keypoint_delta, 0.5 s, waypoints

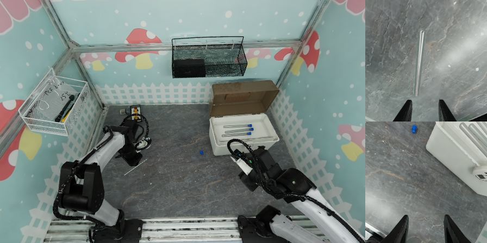R 251 695 287, -13 85 52, 75 -26 61, 41. L -242 790 378, -1 100 0, 73 1 -68, 34. Camera 884, 0 78 62, 100 1 0

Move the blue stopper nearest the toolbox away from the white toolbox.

R437553505551524443511523464 L493539513494499495511501499
